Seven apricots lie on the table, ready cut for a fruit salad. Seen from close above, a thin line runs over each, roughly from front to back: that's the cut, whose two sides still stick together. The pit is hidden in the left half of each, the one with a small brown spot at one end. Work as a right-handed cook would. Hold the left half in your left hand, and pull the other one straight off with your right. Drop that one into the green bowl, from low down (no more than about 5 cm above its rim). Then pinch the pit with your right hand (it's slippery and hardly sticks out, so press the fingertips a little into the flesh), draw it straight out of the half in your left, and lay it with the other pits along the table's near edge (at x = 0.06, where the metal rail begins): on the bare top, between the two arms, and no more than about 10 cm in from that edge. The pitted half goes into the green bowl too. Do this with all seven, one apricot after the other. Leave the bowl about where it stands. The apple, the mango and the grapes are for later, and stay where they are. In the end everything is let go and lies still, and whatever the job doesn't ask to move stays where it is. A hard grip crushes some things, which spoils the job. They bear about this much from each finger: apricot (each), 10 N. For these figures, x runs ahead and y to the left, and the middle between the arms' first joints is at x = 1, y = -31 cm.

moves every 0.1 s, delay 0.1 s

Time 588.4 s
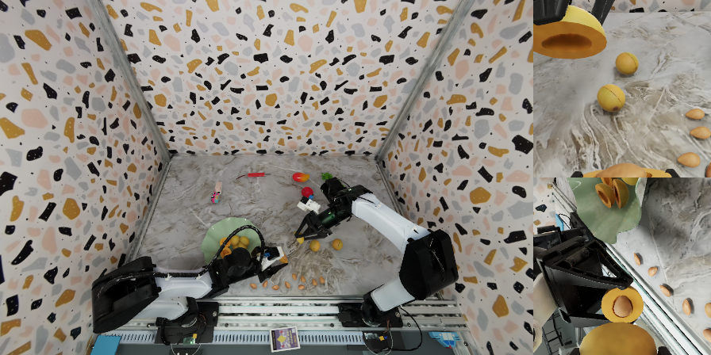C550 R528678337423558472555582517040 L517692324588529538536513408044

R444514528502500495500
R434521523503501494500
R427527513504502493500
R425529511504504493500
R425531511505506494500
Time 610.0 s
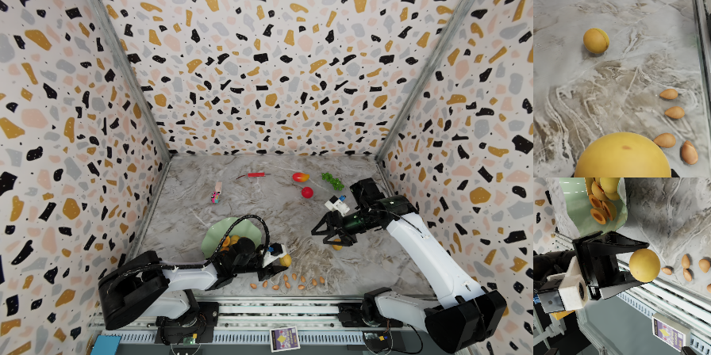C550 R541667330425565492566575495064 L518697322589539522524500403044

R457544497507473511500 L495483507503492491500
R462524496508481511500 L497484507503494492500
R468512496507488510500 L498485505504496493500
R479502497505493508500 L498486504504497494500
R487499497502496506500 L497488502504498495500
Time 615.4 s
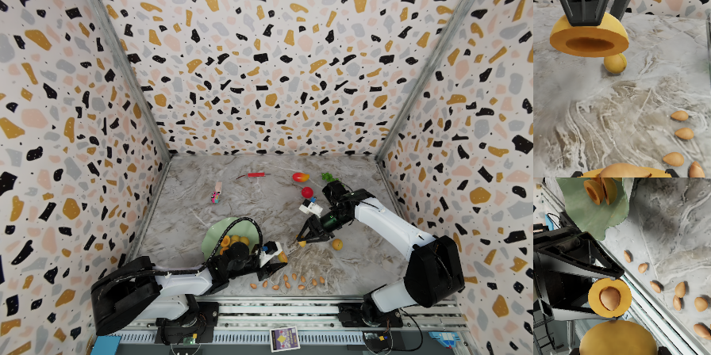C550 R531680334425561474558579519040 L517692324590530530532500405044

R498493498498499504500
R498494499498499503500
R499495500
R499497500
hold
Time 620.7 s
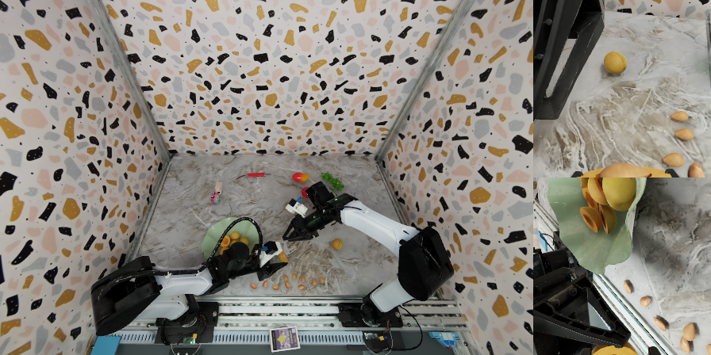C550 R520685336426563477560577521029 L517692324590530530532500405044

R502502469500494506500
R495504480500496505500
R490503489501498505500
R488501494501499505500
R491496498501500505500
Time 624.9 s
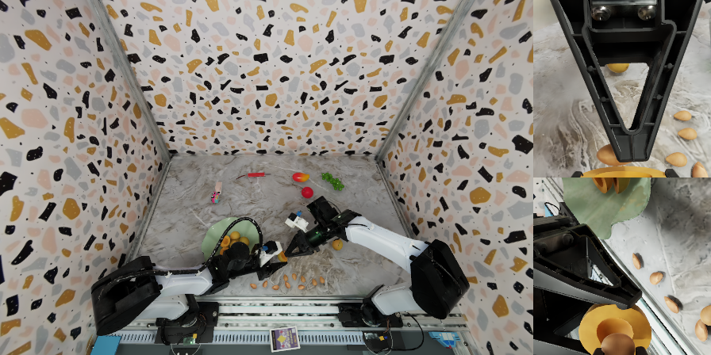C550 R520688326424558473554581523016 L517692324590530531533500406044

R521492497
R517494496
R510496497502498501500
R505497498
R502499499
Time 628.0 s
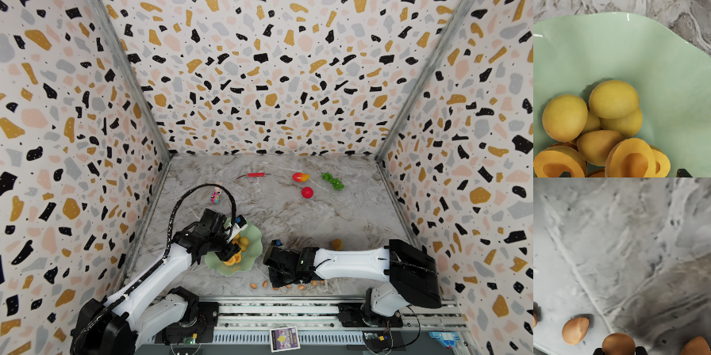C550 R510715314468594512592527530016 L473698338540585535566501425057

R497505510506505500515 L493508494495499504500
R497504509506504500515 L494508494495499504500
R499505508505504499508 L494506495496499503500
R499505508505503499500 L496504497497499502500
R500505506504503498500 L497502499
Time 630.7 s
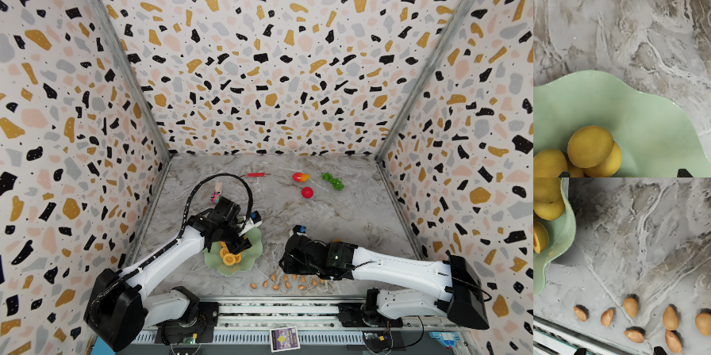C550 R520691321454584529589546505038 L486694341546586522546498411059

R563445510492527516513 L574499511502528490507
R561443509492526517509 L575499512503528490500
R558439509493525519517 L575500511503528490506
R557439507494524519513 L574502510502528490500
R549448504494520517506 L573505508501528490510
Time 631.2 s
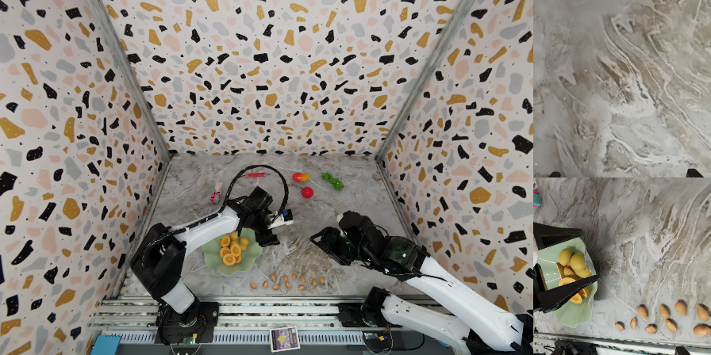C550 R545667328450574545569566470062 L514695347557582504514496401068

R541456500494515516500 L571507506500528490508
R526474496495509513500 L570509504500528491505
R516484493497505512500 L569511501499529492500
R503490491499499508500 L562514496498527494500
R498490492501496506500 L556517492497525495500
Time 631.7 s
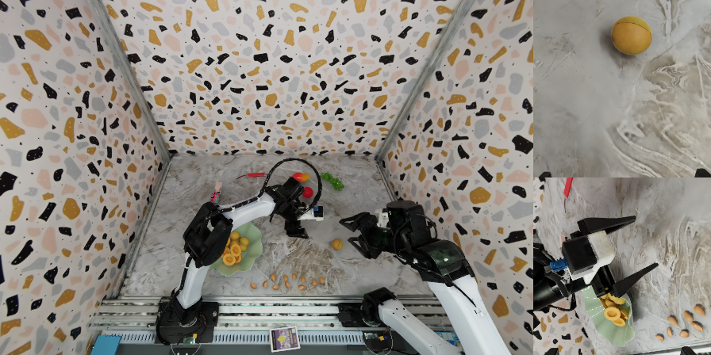C550 R562655331452568555546573450065 L544697355564576488481501402077

R496491495502496503500 L541521486495521498500
R497490497503497502500 L532524484495517499500
R498490498504498502500 L519524482494513500500
R498490499504498502500 L513522482494510501500
R499490499504498502500 L506516485494507501500
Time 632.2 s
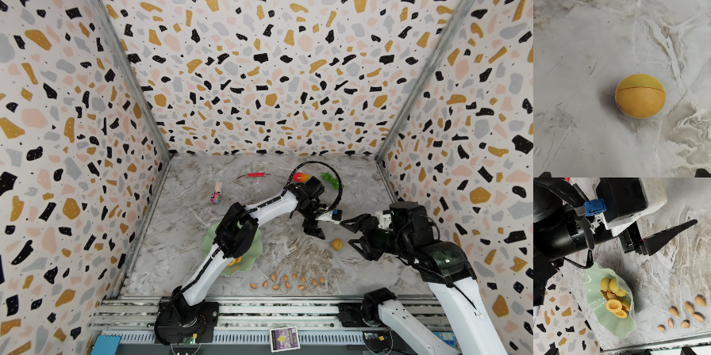C550 R561655329449568553545573450065 L561702355564573476462503408077

R499492500504499501500 L503511487495505501500
R500494500 L500509488495504501500
R500498500 L500509489495504500500
R500498502 L501509489495504500500
R500499502 L501509490495503500500
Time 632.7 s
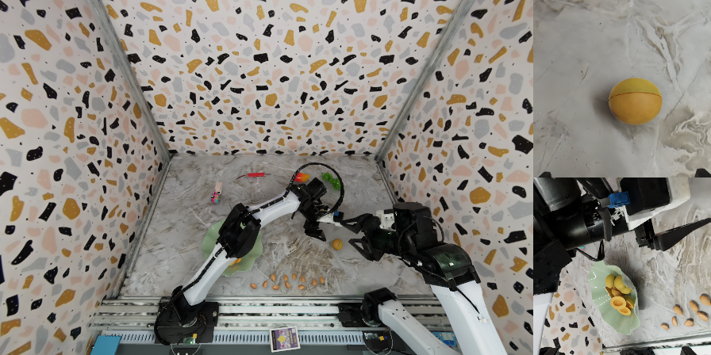C550 R561653329447566554545575452065 L562704354563573473459502409077

L500509491496502501500
L500506493497502501500
L500504495
L499503498
hold
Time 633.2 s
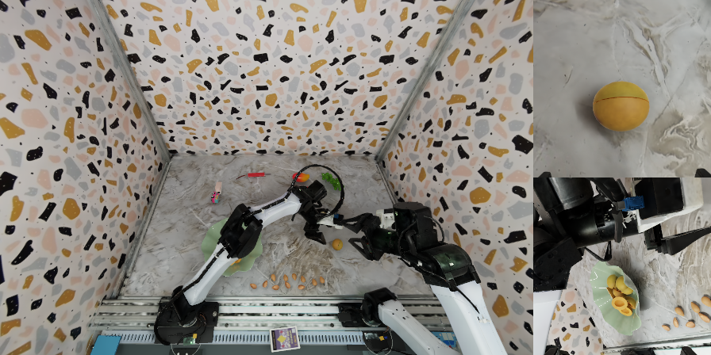C550 R561652329447565555545576453065 L562706352562572468456498410077

hold
L500498502
L500498502
L500498502
L500499501
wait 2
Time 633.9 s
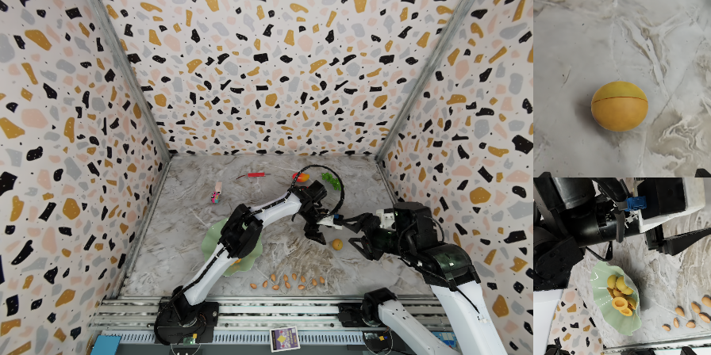C550 R561652329447565555545576453065 L562706352562572468456498410077

hold
L506506498
L511512497
L518519495
L523525492
L523525492
L523523494
L519516499502497499500
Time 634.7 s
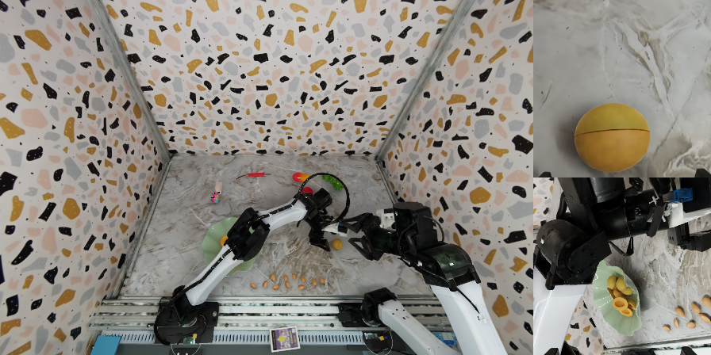C550 R561652329447565555545576453065 L568714347561572466454496411077

L515511503503496499500
L509506505503496499500
L506504506502497500500
L503505505502497501500
L502505504501498501500
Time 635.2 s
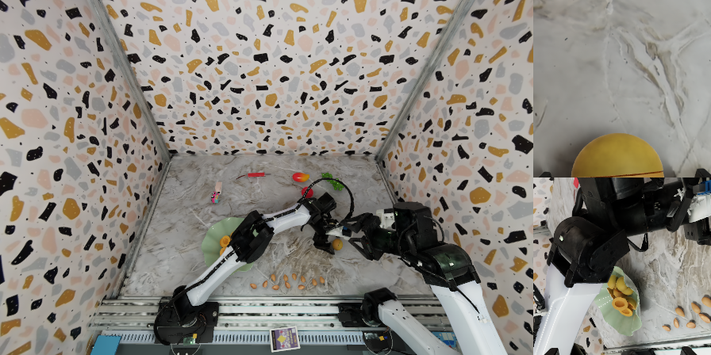C550 R561652329447565555545576453065 L572717346562571467455498411077

L501505504
L501504503
L501504503
L501502503
L501500502
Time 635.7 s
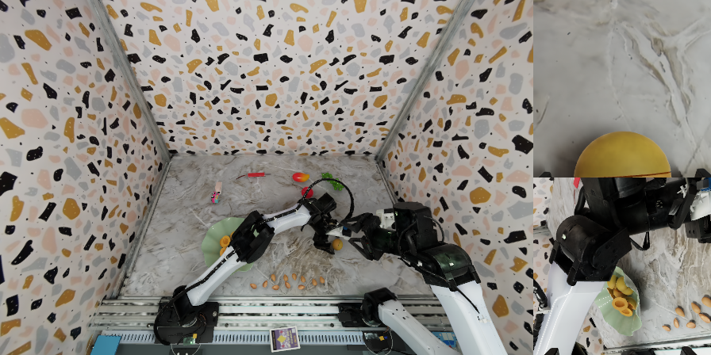C550 R561652329447565555545576453065 L572718347562572468456498410077

hold
hold
L501499500501500500464
L501500500501500500464
L500500499500500500481
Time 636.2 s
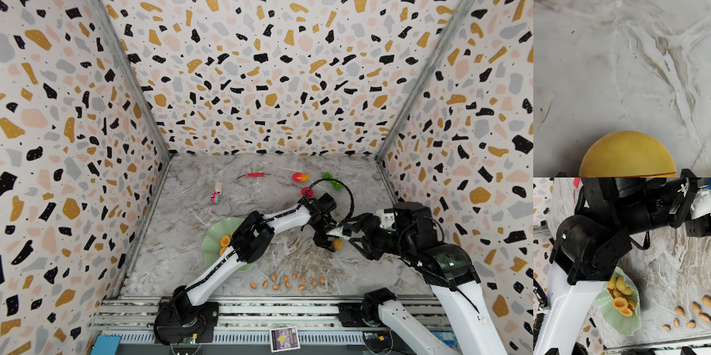C550 R561652329447565555545576453065 L572718348562572469456498410053

hold
hold
hold
L498495498500499498500
L496490498500497497500
L491482496500495495500
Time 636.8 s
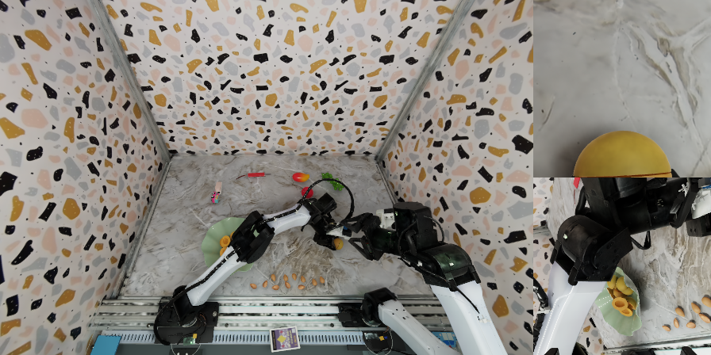C550 R561652329447565555545576453065 L573718348563571469457499410044

L487474495499493494500
L483466493499491493500
L485459495501490489500
L482452496503488485500
L479447497504486481500
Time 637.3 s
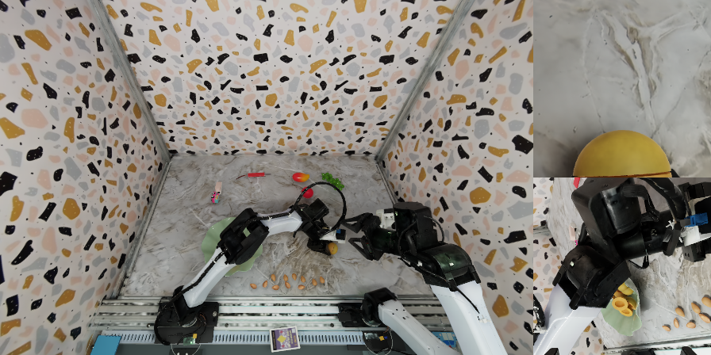C550 R561652329447565555545576453065 L565717341567569472465496407044

L474448498505484478500
L472450500505483477500
R495500499500492501500 L470453502506482476500
R489501499500484501500 L470454502506482476500
R479508498500474502500 L469455500506482475500
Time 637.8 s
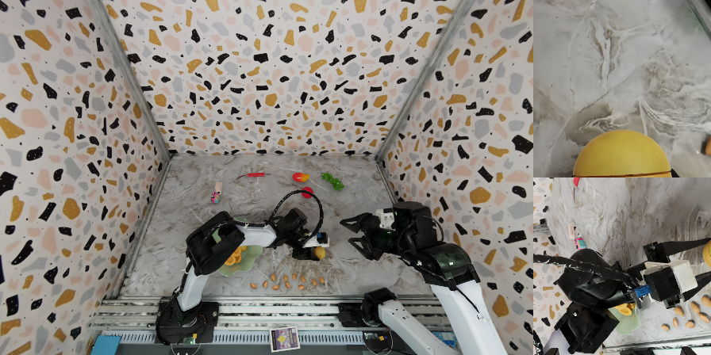C550 R561653330446565553546576454065 L550709334580558485482499402044

R471514496501466503500 L469455500507481475500
R464522494502460505500 L468456500507481475500
R462529494502458506500 L467456500507481475500
R460532495503457507500 L466456500507481475500
R459531495505457508500 L465457500507481476500
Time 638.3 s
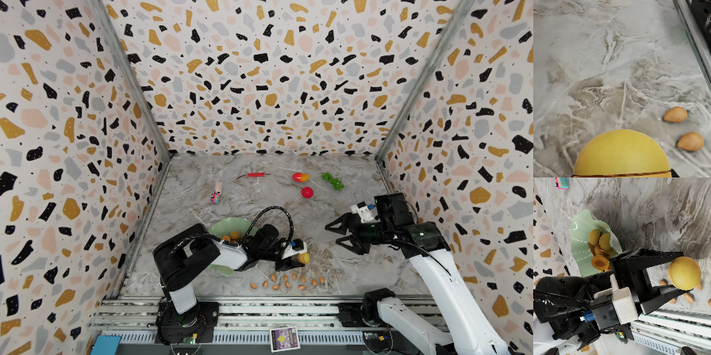C550 R551662331430567525560574470065 L534704327591542503502501400044

R458530494506457509500 L468458500506482477500
R458530494507458510500 L471460501506483478500
R457528492507461510500 L476463501506486480500
R456527489506464510500 L479467501506487482500
R463518489505474509500 L485469501506490484500
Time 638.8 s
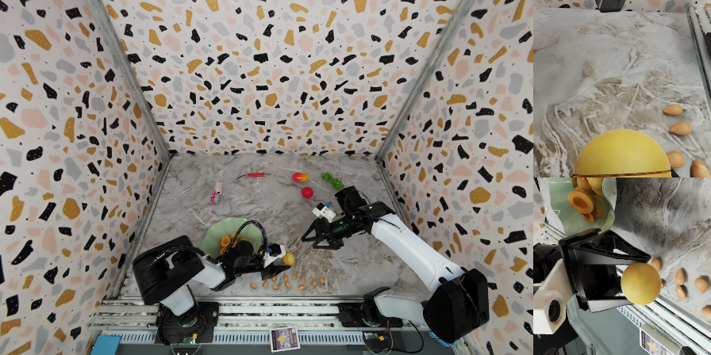C550 R535679331424564486564577502065 L521700324594526521522500402044

R471509490504482509500 L488472502506491486500
R484498494503491508500 L492474504506493488500
R491495496501495507500 L495477504505495490500
R497495496499498505500 L497481504505497493500
R498496495498498504500 L497485503504497494500
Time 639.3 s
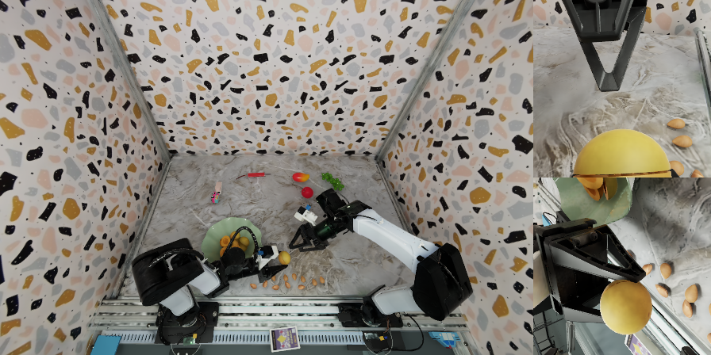C550 R526683329425562475559579518065 L518696324595517528528500404044

R499497494497498503500 L497488502503498495500
R499497494497498503500 L497488502503498496500
R499498494497498503500 L497491501502498497500
R500499495497499502500 L498493501502499498500
R501500496 L499495500
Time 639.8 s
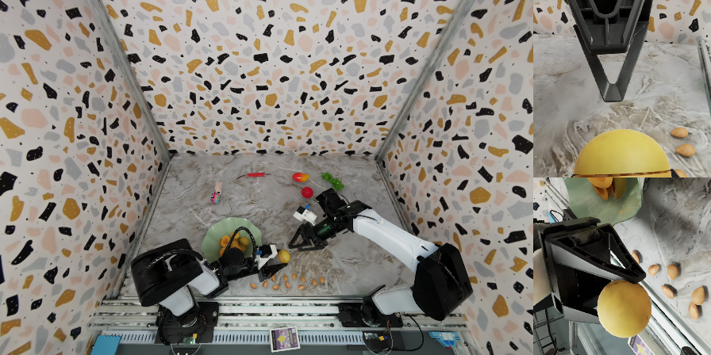C550 R525682329423559474556581519065 L517693324595513530530501405044

R502502497 L500497500
R502502499
hold
hold
hold
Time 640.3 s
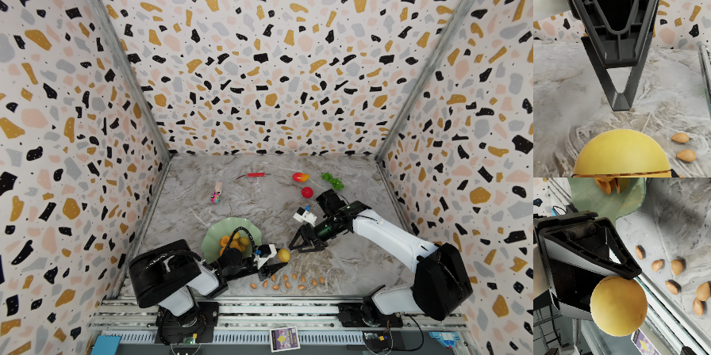C550 R525682328423558472555582517065 L517692324595512530530502405044

hold
hold
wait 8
R497502499
R494505498
R490508498
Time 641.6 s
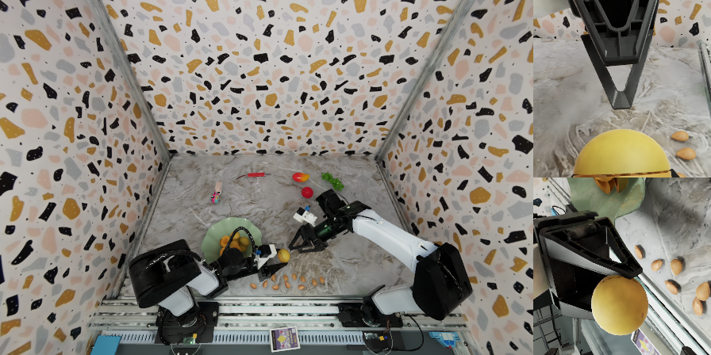C550 R525683327423558472555582517065 L517692324595512530530501405044

R487510498
R485510499
R485509501
R487508503
R488507504502502499500
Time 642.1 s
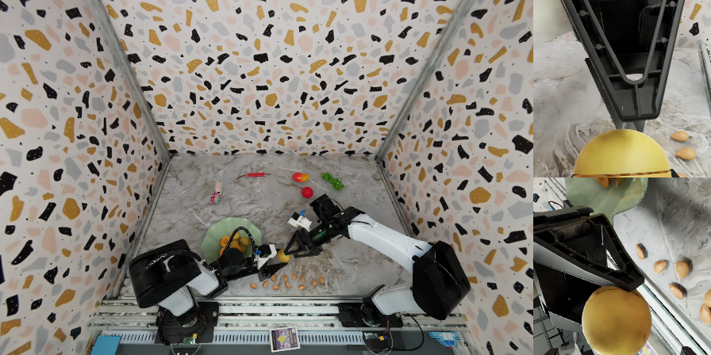C550 R521686325424557470555582517065 L517692324595512530530502405044

R490506504502502499500
R492505504502502499500
R495504504502502499500
R497503504502502499500
R497502504502502499500
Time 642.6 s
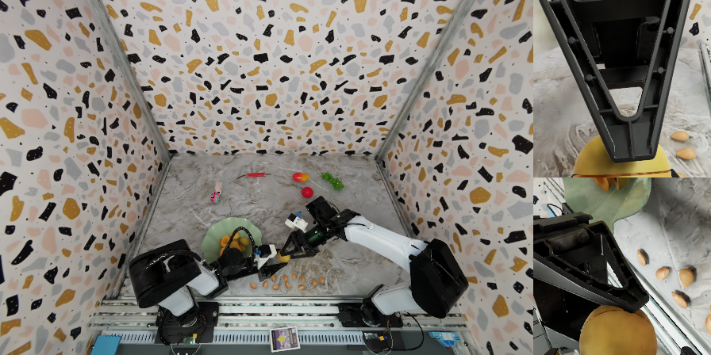C550 R519688325424557470555582517065 L517692324595512530530502405044

R498502503
R498502503
R498502503
R499501503
R499500502
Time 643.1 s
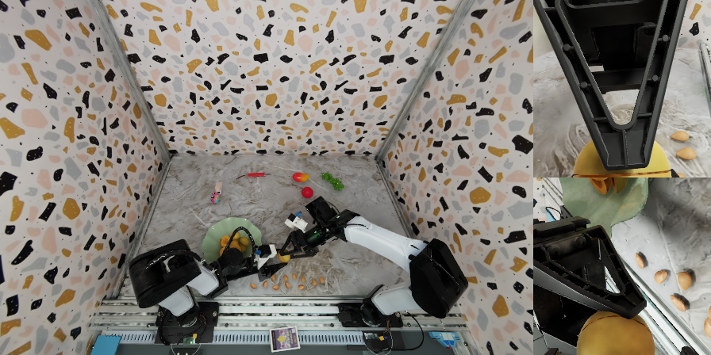C550 R518689325424558472556581517065 L517692324595512530530502405044

hold
hold
R500499500500500500473
R500499500500500500473
R500499500500500500486
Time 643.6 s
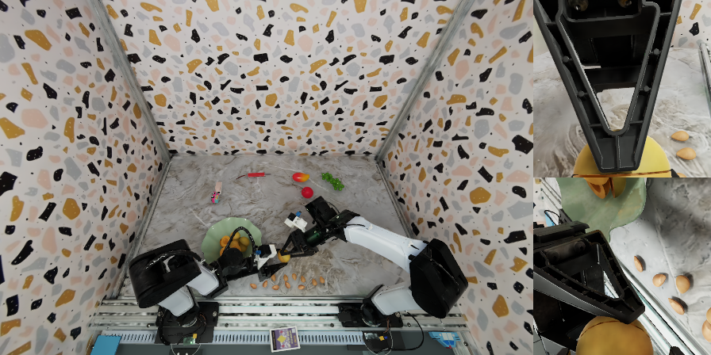C550 R518689326424559473556581517047 L517692324595512530530502405044

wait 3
R508494502
R515489505
R523482506
R529477509
R527473512501498502500
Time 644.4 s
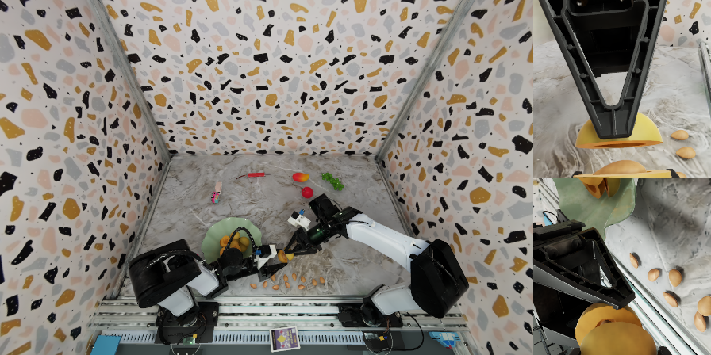C550 R522687328425560473558580515040 L517692324595512530530502405044

R524470513501496503500
R518474511500496504500
R513481508498496503500
R507489500497496503500
R502491498498497504500
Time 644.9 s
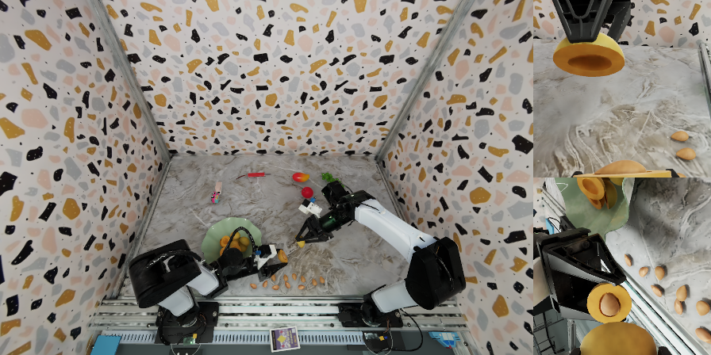C550 R530680335425561475559579518040 L517692324595512530530502405044

R500492497498498504500
R499491499499498505500
R498491500499499505500
R498491501499499505500
R498493501499500504500
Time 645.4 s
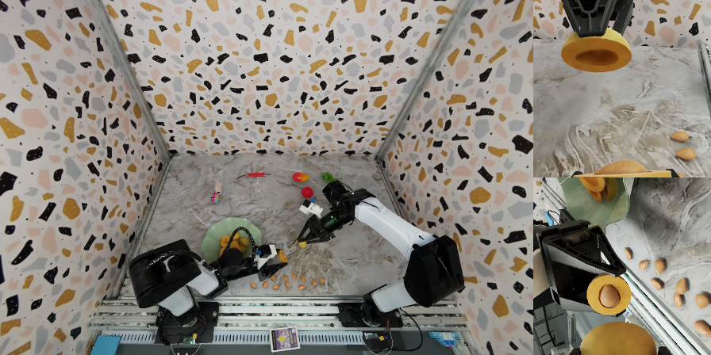C550 R531679334425561473558580518040 L517692324595512530530502405044

R498495501
R499497500
hold
hold
hold
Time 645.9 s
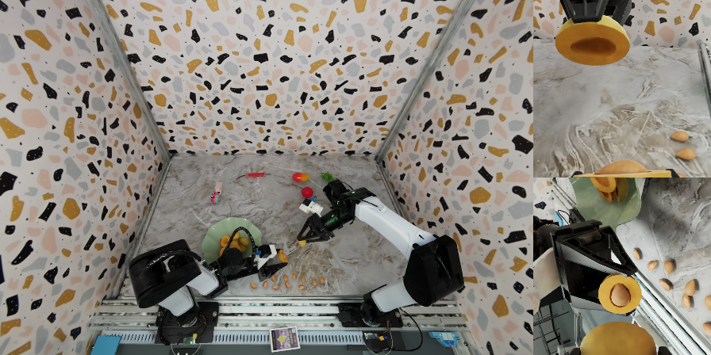C550 R531678334423558472555582518040 L517692324595512530530502405044

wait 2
R493501509
R486501518500501499500
R472503528500502498500
R462505534501503497500
R445512529502504495500
